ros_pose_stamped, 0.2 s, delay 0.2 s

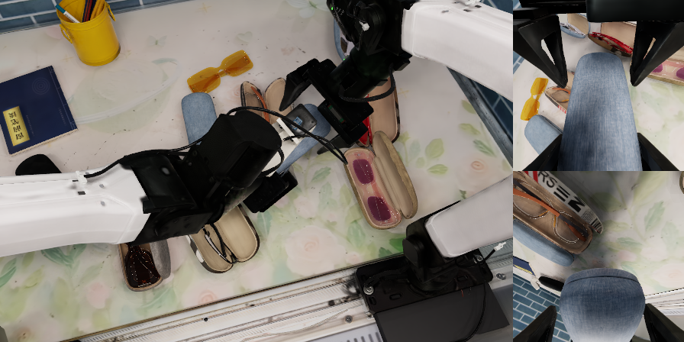R 237 -181 140, 8 51 -86, -83 -45 -34, 81. L 197 -115 146, 57 -57 -59, -82 -45 -35, 62. Camera -143 -11 694, 50 -12 -86, -25 -97 -1
right_pose: {position: {x: 0.2368, y: -0.1812, z: 0.1402}, orientation: {x: -0.845, y: 0.464, z: 0.091, w: 0.249}}
right_gripper: {position: 0.0808}
left_pose: {position: {x: 0.1970, y: -0.1155, z: 0.1458}, orientation: {x: 0.727, y: -0.517, z: 0.445, w: 0.077}}
left_gripper: {position: 0.0616}

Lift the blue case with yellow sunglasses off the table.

right_pose: {position: {x: 0.2361, y: -0.1797, z: 0.1357}, orientation: {x: -0.847, y: 0.463, z: 0.094, w: 0.244}}
right_gripper: {position: 0.0804}
left_pose: {position: {x: 0.1971, y: -0.1156, z: 0.1459}, orientation: {x: 0.727, y: -0.517, z: 0.446, w: 0.077}}
left_gripper: {position: 0.0452}
